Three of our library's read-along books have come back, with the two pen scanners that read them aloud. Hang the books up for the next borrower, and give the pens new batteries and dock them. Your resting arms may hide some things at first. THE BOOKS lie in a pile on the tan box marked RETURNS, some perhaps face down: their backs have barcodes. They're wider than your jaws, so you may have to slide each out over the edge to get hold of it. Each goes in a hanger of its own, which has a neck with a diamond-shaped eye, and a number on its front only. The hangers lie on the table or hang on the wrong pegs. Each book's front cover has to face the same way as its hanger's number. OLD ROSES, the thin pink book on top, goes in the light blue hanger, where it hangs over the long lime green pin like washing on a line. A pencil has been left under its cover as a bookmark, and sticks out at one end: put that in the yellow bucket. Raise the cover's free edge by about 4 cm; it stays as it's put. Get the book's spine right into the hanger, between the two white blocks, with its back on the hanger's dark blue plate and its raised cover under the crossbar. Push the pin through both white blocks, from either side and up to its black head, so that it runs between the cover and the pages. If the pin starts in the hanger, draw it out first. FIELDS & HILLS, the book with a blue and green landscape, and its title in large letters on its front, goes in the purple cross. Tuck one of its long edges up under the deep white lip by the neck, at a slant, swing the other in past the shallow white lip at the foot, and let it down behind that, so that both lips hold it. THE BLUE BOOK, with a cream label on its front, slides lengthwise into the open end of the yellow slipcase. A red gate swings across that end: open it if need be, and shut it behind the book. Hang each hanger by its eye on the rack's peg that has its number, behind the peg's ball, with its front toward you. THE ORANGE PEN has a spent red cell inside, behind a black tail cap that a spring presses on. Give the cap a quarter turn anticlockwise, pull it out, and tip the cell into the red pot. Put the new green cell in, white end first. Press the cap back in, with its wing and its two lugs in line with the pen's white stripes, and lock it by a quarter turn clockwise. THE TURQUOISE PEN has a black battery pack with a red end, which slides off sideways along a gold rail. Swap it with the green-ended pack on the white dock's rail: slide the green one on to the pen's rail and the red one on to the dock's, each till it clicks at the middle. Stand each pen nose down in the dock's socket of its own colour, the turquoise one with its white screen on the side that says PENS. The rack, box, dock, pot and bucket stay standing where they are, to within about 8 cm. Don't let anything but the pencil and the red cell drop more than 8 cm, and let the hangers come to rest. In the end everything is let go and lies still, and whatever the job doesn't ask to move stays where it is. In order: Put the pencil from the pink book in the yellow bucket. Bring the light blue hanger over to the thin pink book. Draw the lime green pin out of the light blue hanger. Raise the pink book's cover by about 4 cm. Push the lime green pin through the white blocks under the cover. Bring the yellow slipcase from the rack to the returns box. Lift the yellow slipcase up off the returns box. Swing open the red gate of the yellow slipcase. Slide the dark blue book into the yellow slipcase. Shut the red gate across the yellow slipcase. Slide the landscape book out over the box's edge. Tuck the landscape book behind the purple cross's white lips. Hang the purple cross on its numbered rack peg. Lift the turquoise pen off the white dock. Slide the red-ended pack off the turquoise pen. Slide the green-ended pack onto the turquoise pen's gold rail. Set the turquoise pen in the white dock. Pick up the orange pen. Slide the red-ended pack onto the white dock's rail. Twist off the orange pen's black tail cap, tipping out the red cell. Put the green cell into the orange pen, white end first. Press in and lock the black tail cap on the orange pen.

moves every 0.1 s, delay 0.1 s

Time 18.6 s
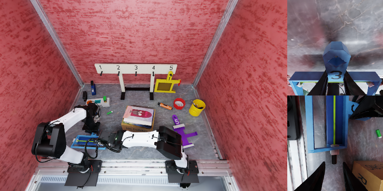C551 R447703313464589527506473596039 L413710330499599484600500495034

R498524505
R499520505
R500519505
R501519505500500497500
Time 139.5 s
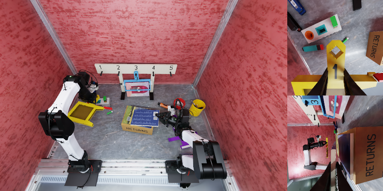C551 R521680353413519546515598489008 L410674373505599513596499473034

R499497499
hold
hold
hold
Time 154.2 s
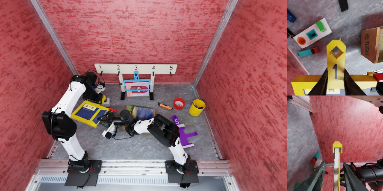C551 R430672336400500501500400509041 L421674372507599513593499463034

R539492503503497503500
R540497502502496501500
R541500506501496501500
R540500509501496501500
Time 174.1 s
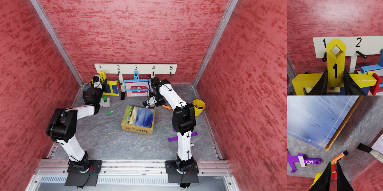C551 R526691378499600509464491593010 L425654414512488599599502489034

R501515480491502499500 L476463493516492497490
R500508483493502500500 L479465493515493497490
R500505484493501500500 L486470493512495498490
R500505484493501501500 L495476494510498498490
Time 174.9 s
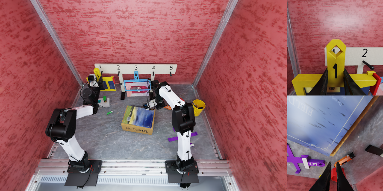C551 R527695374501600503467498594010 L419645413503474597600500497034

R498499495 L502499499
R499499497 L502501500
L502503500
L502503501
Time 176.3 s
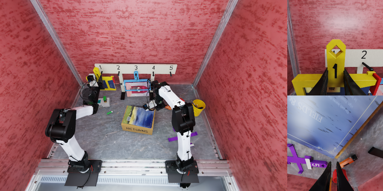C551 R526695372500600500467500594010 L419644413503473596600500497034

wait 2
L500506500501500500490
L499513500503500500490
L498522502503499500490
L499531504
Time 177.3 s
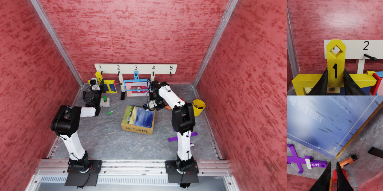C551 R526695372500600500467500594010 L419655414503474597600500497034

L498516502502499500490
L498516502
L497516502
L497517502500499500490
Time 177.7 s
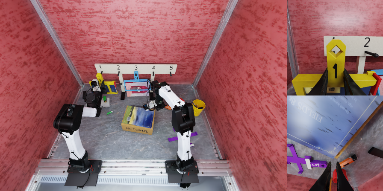C551 R526695372500600500467500594010 L419658414503473596600500497034

L497518502
L497518502
L497516502
L497514502
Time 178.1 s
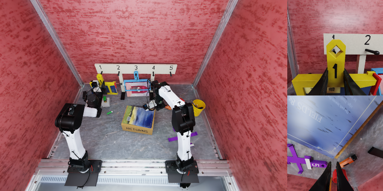C551 R526695372500600500467500594010 L419660415503473596600500497034

L497511501
L497509501
L497510501
L497510501
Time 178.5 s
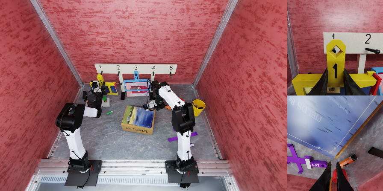C551 R526695372500600500467500594010 L419661415503473596600500497034

L497509501
L497506500
L497501500
hold
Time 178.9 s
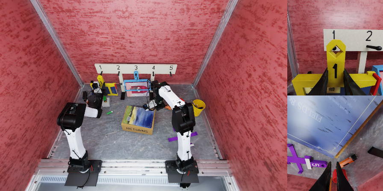C551 R526695372500600500467500594010 L419664415503474596600500497034

hold
hold
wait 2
L500505505498499500490
L499508509
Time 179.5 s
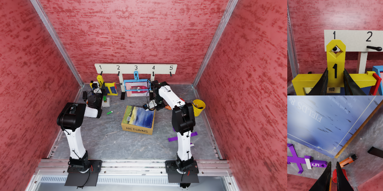C551 R526695372500600500467500594010 L418663415503473596600500497034

L499507510
L499502512
L499496512501499500490
L499494512
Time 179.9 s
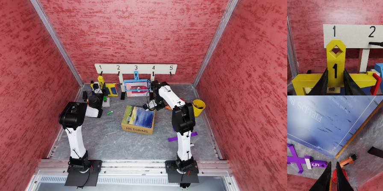C551 R526695372500600500467500594010 L418667417502475597600500498034

L499496512502499500490
L499498512
L499498511
L499496510502499500490
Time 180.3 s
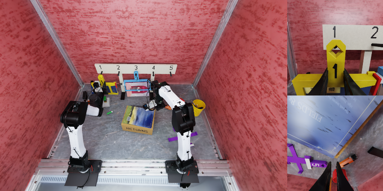C551 R526695372500600500467500594010 L418666420502473596600500498034

L499495507
L499496506
L499497504
L500497503
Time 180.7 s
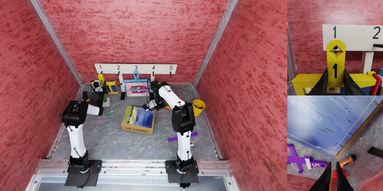C551 R526695372500600500467500594010 L418666421502472596600500498034

L500497503
L500497503
L500497503
L500498502
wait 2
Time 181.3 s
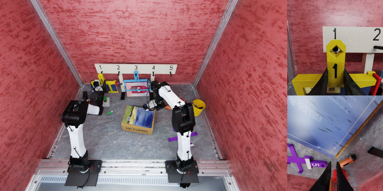C551 R526695372500600500467500594010 L418665422502470596600500498034

hold
hold
hold
hold
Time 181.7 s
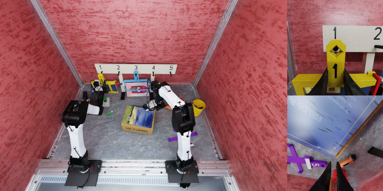C551 R526695372500600500467500594010 L418665422501471596600500499034

L501504503498501500490
L501508506
L502511511494501501490
L502515513491501501490
L501516511491501501490
L501512511490501500490
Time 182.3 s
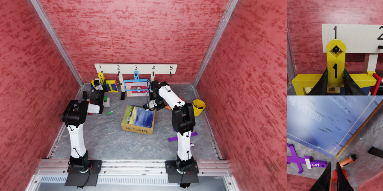C551 R526695372500600500467500594010 L418665425501473596600500499034

L501508512488501500490
L502506513489501500490
L501504512491501500490
L502501507494502500490
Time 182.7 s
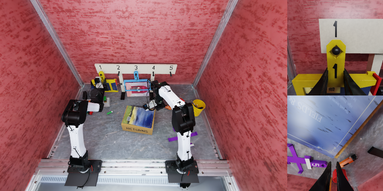C551 R526695372500600500467500594010 L418666429500478598600501500034

L502501503495502500490
L502501500496502500490
L502501500496502500490
L502501500496502500490
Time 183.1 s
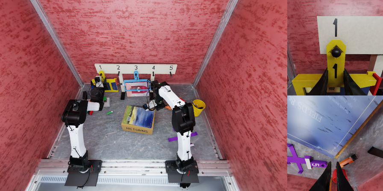C551 R526695372500600500467500594010 L418666430500480598600501500034

L502501500496502500490
L502501500497502500490
L502501500
L502501499
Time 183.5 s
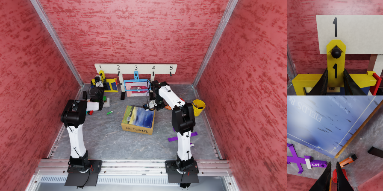C551 R526695372500600500467500594010 L418666430501482598600501499034

hold
L501501499
L502501499
hold
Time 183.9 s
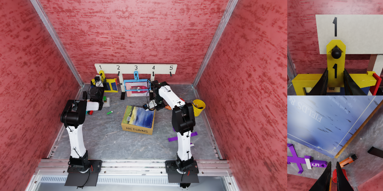C551 R526695372500600500467500594010 L418666430501483599600501499034

L501501499
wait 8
R493500497500497500500 L501501500500500500522
R485500494500495500500 L500500500500500500522
R478500491500493500500 L500500500500500500520
R476500490500492500500 L498499500
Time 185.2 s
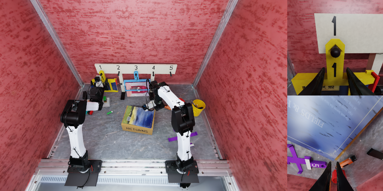C551 R524695371500600500464500593010 L418666430503483599600501497054

R477500490500493500500 L498498500
R476500489500493501500 L498498501
R473501486499492502500 L497497483502498499500
R471501485498491503500 L497496466504499499500
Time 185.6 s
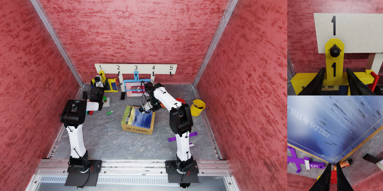C551 R518695369503600502457500590010 L418666430503484599600501497054

R471502484498492503500 L501505452501502498500
R472502483498492503500 L505508450499504496500
R478502487497494503500 L513518449488514488500
R484502490497496503500 L522527449478523480500
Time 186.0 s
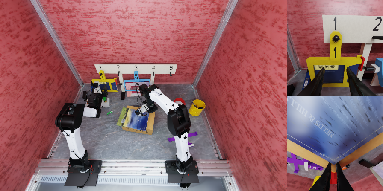C551 R511694365503600503450499586010 L418671415504488599600499495054

R498489494496501503540 L526529447471529475500
R508475495495504502540 L526533445467530473500
R521477500497519501536 L524539442464529472500
R532484505499533501516 L525542439462529471500
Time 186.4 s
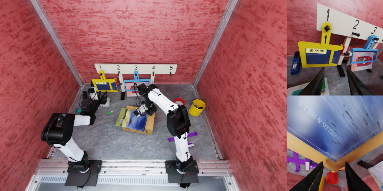C551 R510691364502600502449499586052 L424673397529504596593475473054

R544499502497544499508 L527541436461529471500
R547507500497548499500 L527538433461529471500
R546514497496548498500 L527534430461528470484
R544516498497549498500 L526531428460528470484
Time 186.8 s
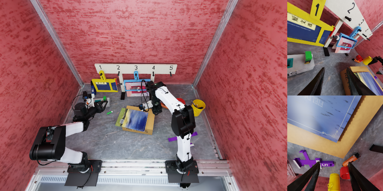C551 R523690365503600499486501599064 L429681378555521581574443464051

R543517499499549497500 L525526427461527469490
R543518500499549497500 L524522426461526469500
R542519499500549497500 L524519425462525468500
R542520499500548496500 L523516425463524468500
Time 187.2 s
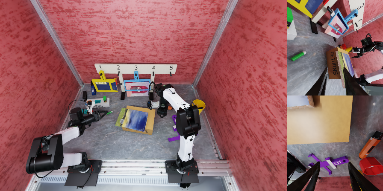C551 R537696363505600493532505594064 L434687359578525557547416473038

R543521498500548496500 L522513428464521468500
R543521499500548495500 L520511432465518469500
R543522497500547495500 L513507454476511479500
R543522496500546495500 L506504477486506489500
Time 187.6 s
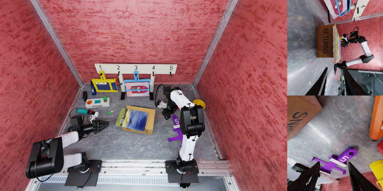C551 R550702360505599487572505569064 L440692339592517535520402495038

R542523493499544495500 L502500492493502494500
R542522492499542495500 L500499496496502496500
R528516496500530496500 L500499497497501497500
R515510499500518497500 L500499497497501497500
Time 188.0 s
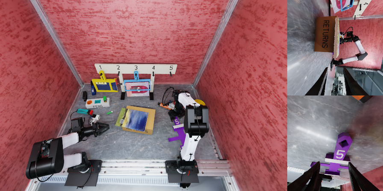C551 R563709357503598483594503533064 L441692336593515532515401502038

R505505503501508498500 L500499498497501497500
R502504502500504499500 L500499498497501497500
R502504501 L500500498497501497500
R502504501 L500501498497501498500
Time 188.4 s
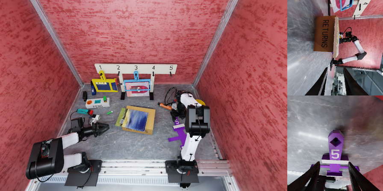C551 R566710357503599483597501524064 L441692336594514532514401502038

R502504501 L500501499497501498500
R501504500
R501504500
R501504500
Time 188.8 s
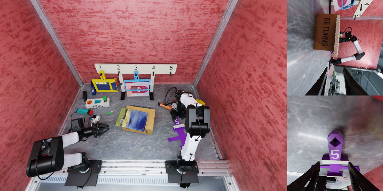C551 R566710357503599484597501522064 L441692335594513531512401506038

R501503499
R500502500
hold
hold
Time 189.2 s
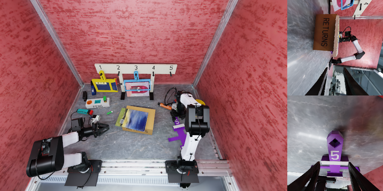C551 R566711357503598483598501522064 L441692335594513531512401504038

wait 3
R501506502502500500500 L505497510502498502500
R501513504 L511494519504496503500
R502520501 L516497520504495504500
R501523496 L519501518501495504500
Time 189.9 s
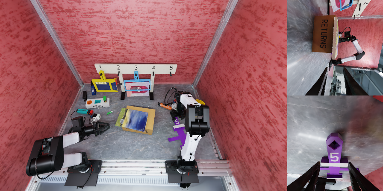C551 R566712358503599484597500522064 L443692337594513530513401503038

R502523493 L518500519501494503500
R502522493499500500500 L518500518501494502500
R502515497 L517502515501494501500
R502509499 L516502512501495501500
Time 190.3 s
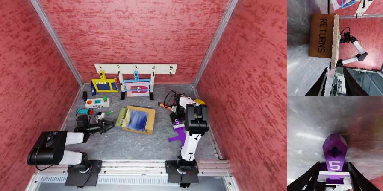C551 R566719356503598483597500522064 L450693341594515529515401503038

R502504499 L513501509501495501500
R502502498 L508499507501495500500
R502502497 L506500507501495500500
R501502497 L506502505500496500500
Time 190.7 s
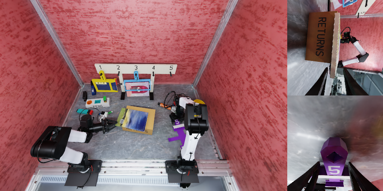C551 R566720356504599483597500522064 L454693342594516529515401504038

R501502497 L508502504500497500500
R501501498 L508502504
L508502504500497501500
L506500504501497501500
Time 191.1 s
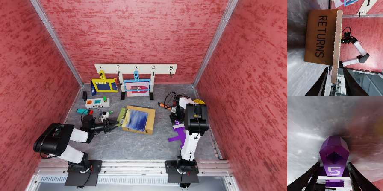C551 R566721356503598483598500522064 L456695342594516529515401505038

L504499505501497500500
L502498506501496500500
L501498506502496500500
L501496505502497500500
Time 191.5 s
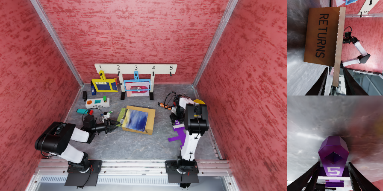C551 R566721356503598483598500522064 L458695342594517528516401506038

L501497505502497500500
L501497504502497500500
L501497504502497500500
L500498503
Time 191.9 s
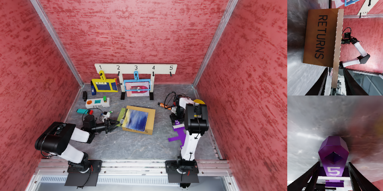C551 R566721356503598483598500522064 L458695343594516530515401505038

hold
hold
L500501498
L500501498
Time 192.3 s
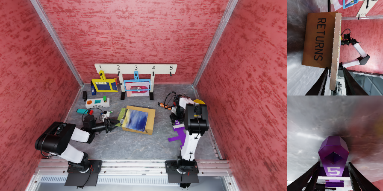C551 R566721356503598483598500522064 L458694344593516532515401504038

L500502497
L500502498
L500501498
hold
hold
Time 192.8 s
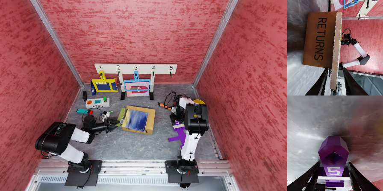C551 R566721356503598483598500522064 L458695343593516532515401505038

R501499500 L500501498
L500501497499502500500
R501499500501500500460 L500501497500502500462
R501499500501500500460 L501500498500502500462
R500499500501500500460 L501500498500502500484
R499499501501500500467 L500506498496501501488
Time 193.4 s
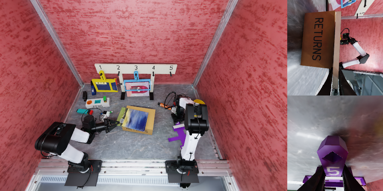C551 R567721355504598482598500522034 L458693343594514532514401501013

R500499501501500501467 L500509497494501502488
R500499501501500501467 L500509497494500502488
L499509497494500502490
L499510497494500501490
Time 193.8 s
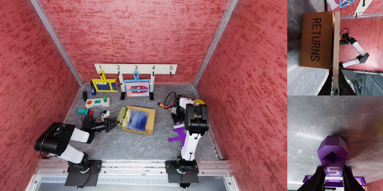C551 R567721355504598483598500522034 L458692344594514531515401500013

R499488499499500500490 L499502496493500501490
R499478497 L499495494490500502490
R499469499 L499483495493500501490
R500462503501500500490 L500474497497500500490
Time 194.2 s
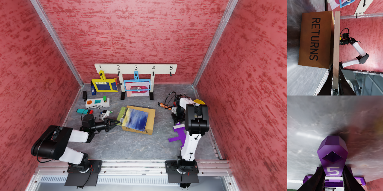C551 R567719355504598482598500522034 L458690343594515531515401502012

R500470503 L500484499497500500490
R500482499 L500489501
R499491496497500500490 L500492502
R499495497497501500490 L500492502
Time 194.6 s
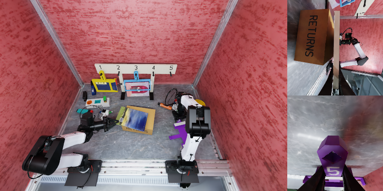C551 R567712356504599485597499522034 L458686342594518530517402506011

R500495499 L501493502
R500495500 L500493502
R500496500 L500493502
L501493502
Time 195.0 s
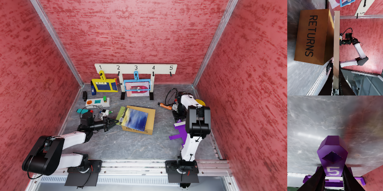C551 R567711356504599484597500522034 L458686342594518530517402507011

L501493501
L501493501
L500494501
L500494501
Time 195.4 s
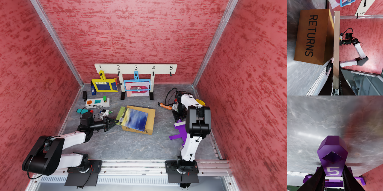C551 R567710355504598483597500522034 L458686342594518530517402507011

L501494501
L501494501
L501494501
L500495501
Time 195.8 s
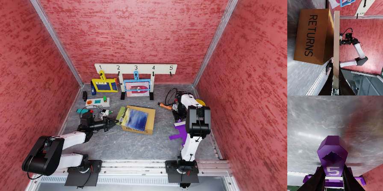C551 R567710355504598483598500522034 L458686342594518530516402507011

L500496501
L500497502
L500498501
L500499501
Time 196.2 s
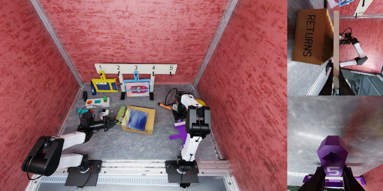C551 R567710355504598483598500522034 L458685342594517530516401506011

L500499501
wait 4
R499501501 L500485501501500501490
R498501501500502500490 L499471501502500502490
R496495500500511501490 L505461508518499506490
R494489500501520501490 L511460514534499510490
R493483499501525501490 L516472515539499513490
